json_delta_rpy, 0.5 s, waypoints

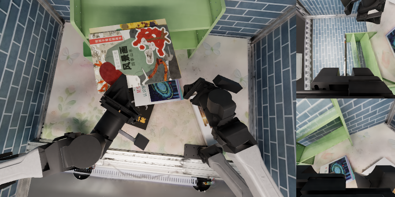R 284 -172 188, 80 14 -58, -11 -92 -37, 66. L 245 80 399, 89 -45 -9, -6 10 -99, 6. Camera 144 1 756, 15 1 -99, 9 -100 0

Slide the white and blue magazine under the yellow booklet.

{"right": {"position": {"x": -82.7, "y": 77.9, "z": -53.1}, "rotation": {"roll": 39.6, "pitch": 6.5, "yaw": -15.8}, "grip": 0.79}, "left": {"position": {"x": 27.8, "y": 128.7, "z": 63.2}, "rotation": {"roll": -4.4, "pitch": -2.7, "yaw": 4.0}, "grip": 0.00}}
